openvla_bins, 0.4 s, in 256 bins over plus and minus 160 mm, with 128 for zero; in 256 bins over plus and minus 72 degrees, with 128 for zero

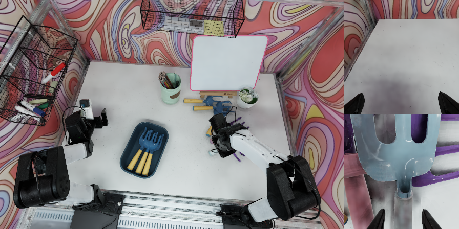R 233 157 849, 15 35 92, 41 83 -39, 44. L -366 -17 852, -6 -63 77, 100 0 8, 92. Camera 857, 2 -43 -90

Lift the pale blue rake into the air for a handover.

127 130 128 127 128 127 124 128 128 128 128 128 128 255
